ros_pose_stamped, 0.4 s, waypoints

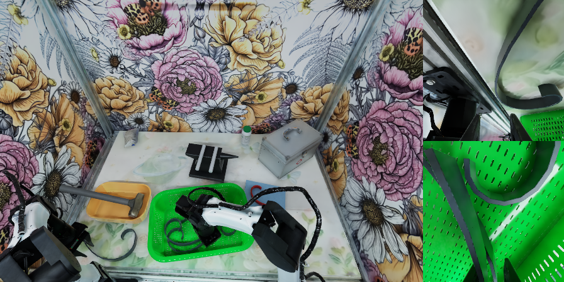R 171 -31 35, 1 -4 -100, -81 -59 2, 23. L 105 381 85, -12 -34 -93, 95 -32 0, 31. Camera -117 -58 877, 68 2 -73, 2 -100 -1
right_pose: {position: {x: 0.1711, y: -0.0314, z: 0.0355}, orientation: {x: 0.890, y: -0.455, z: 0.014, w: 0.018}}
right_gripper: {position: 0.0232}
left_pose: {position: {x: 0.1051, y: 0.3810, z: 0.0847}, orientation: {x: 0.800, y: 0.572, z: -0.149, w: 0.104}}
left_gripper: {position: 0.0308}

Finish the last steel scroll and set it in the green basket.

right_pose: {position: {x: 0.1682, y: -0.0334, z: 0.0807}, orientation: {x: 0.890, y: -0.456, z: 0.009, w: 0.023}}
right_gripper: {position: 0.0241}
left_pose: {position: {x: 0.1101, y: 0.3827, z: 0.0698}, orientation: {x: 0.799, y: 0.578, z: -0.133, w: 0.103}}
left_gripper: {position: 0.0301}
